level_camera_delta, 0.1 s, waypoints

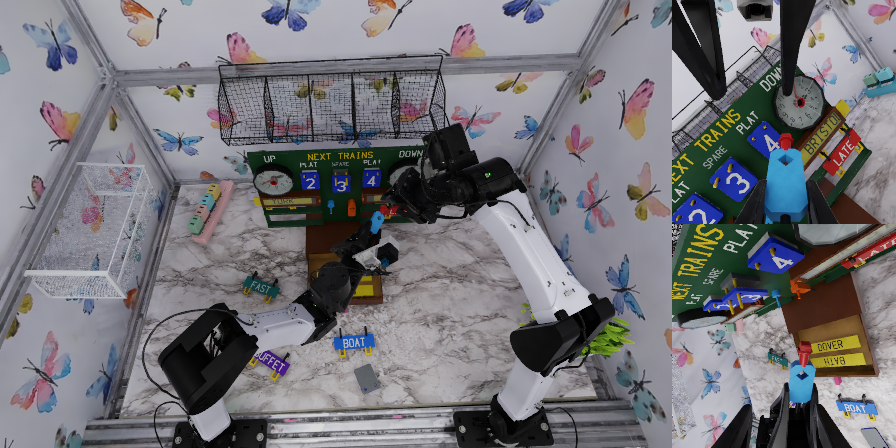R 106 623 480, -52 76 39, 73 64 -26, 43. L 64 692 460, 46 -7 89, 68 67 -30, 26. Camera 945, -2 82 57, 100 2 0

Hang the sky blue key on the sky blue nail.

R497502496498499501501 L497476498505497493489
